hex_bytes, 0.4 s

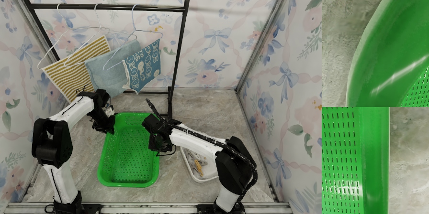R -9 774 386, -15 96 22, 99 16 -4, 17. L -252 787 477, 22 97 -8, 97 -22 -4, 16. Camera 882, 0 77 63, 100 -1 0

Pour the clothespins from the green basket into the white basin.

7EF80D84E800800800FFF80F7F18577F07FC7FDFFF
